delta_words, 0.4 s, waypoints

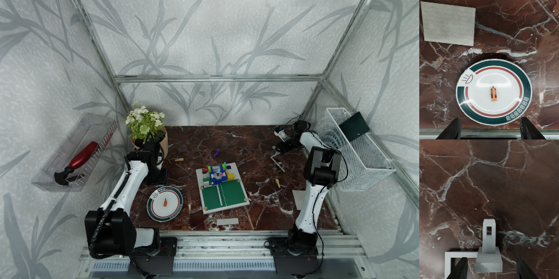R 429 846 641, -20 90 39, 87 -2 50, 48. L -243 749 369, 0 99 13, 100 0 0, 59. Camera 902, 0 77 64, 100 1 0

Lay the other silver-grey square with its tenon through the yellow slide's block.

R left 2 down 9 near 6 tipnear 2 cw 1 close 1 L right 0 tipaway 0 open 1
